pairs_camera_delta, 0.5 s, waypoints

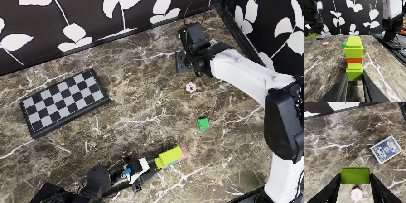R 127 -143 803, -4 -16 99, 99 -11 2, 62. L 10 194 694, 91 -30 29, 40 84 -37, 31. Camera 759, -1 -39 -92

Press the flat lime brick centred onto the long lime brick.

R: position x=-43 y=+161 z=-141 rotation rx=+1.4 ry=-4.4 rz=-9.2 grip=-10 | L: position x=+0 y=+0 z=+0 rotation rx=-0.1 ry=+0.0 rz=+0.0 grip=-9
